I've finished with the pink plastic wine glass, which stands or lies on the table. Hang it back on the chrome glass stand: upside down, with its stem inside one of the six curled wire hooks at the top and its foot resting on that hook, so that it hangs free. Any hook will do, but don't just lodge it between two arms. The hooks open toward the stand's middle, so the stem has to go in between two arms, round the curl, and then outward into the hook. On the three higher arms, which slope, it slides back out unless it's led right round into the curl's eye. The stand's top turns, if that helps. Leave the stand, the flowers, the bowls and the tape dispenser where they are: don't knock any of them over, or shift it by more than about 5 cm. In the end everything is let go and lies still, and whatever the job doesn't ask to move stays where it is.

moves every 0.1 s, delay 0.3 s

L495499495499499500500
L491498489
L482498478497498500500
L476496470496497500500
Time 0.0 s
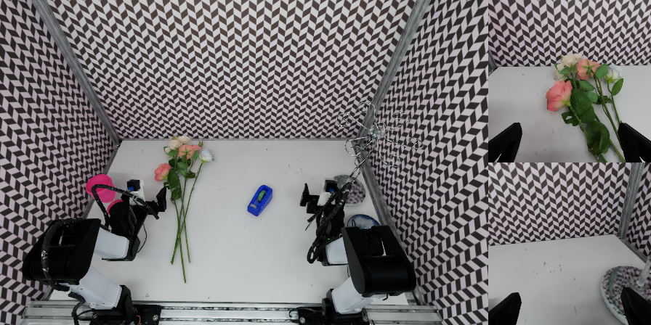C550 R561685376509509599600501491093 L411689380510515598599497490094

L479498471495498500500
L480502471494498500500
L479510470492498501500
L475514466491497500500
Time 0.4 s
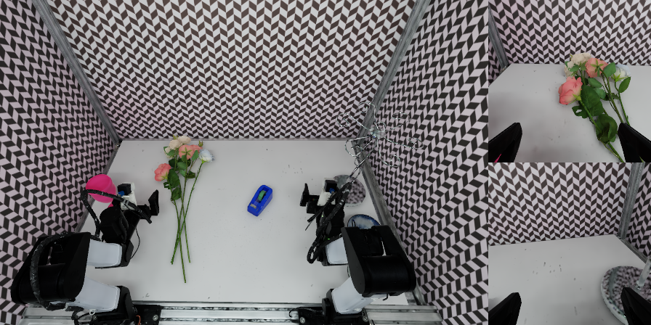C550 R561685376509509599600501491093 L404687374505516599600496495094

L485512476493500500500
L484512480493500500500
L479514482493499500500
L469511479493497501500
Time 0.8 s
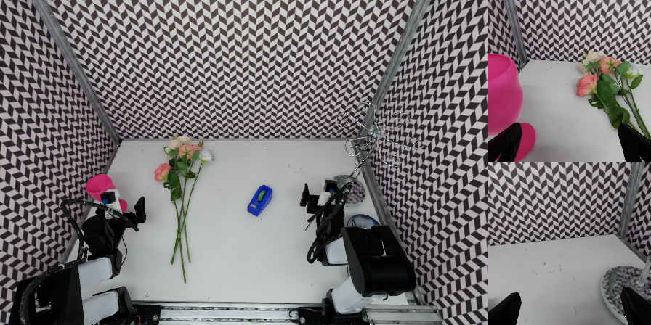C550 R561685376509509599600501491093 L393685364497518598600497504094

L480507485495499501500
L485505492496502501500
L486502498497503501500
L480499499498501501500
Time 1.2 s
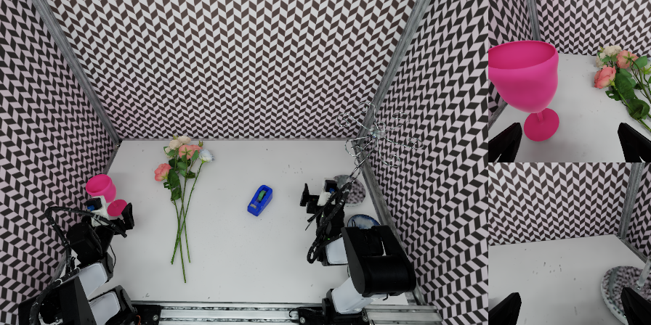C550 R561685376509509599600501491093 L383688358489523597599497512094

L481495501
L486493503500502503500
L490493503500502502500
L492493503500502502500
